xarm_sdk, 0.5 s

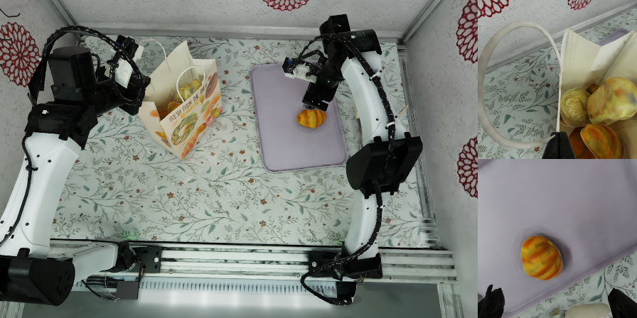R 465 -215 143, 14 6 -99, 92 -37 11, 92. L 401 222 275, 69 -41 -60, -52 -85 -2, 2. Camera 35 1 874, 29 0 -96, 2 -100 1
right.set_servo_cartesian([464.7, -214.8, 142.9, 173.5, -6.3, 68.9])
right.set_gripper_position(846)
left.set_servo_cartesian([401.4, 221.5, 274.6, -178.2, -53.0, -33.0])
left.set_gripper_position(15)

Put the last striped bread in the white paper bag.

right.set_servo_cartesian([442.8, -230.7, 111.9, 180.6, 0.2, 69.5])
right.set_gripper_position(850)
left.set_servo_cartesian([401.4, 221.5, 274.5, -178.2, -53.0, -33.0])
left.set_gripper_position(0)
